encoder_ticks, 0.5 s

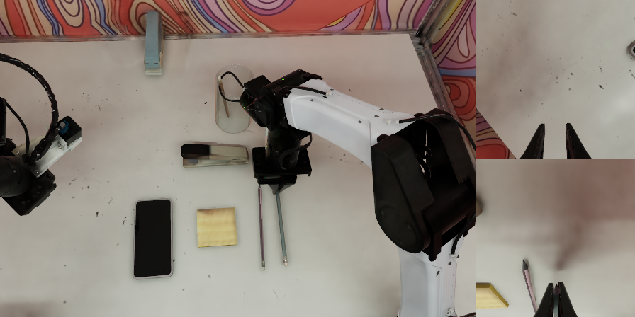R joints 31 123 92 -70 -5 28, 299 -109 30, -21 -2 -98, 3 -100 1, 5. L joints 0 69 52 -48 0 46, 281 304 132, 42 0 -91, -66 -69 -30, 21. Camera 0 5 723, 47 -5 -88, -3 -100 4
2403,3446,3093,1247,1988,2368,5,2047,2832,2644,1500,2047,2575,21

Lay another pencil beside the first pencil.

2406,3461,3050,1285,2000,2370,0,2047,2832,2644,1500,2047,2575,21
